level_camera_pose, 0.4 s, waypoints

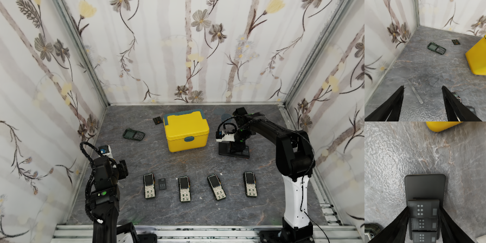R 246 868 526, -22 97 3, 16 1 99, 53. L -303 741 372, -22 59 78, 96 0 27, 70. Camera 904, -1 78 63, 100 2 0
R561717382478597503516501599053 L424685343478559578596500527070

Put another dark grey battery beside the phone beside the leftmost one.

R560703380477597504515499599050 L424685343478559578596500528070
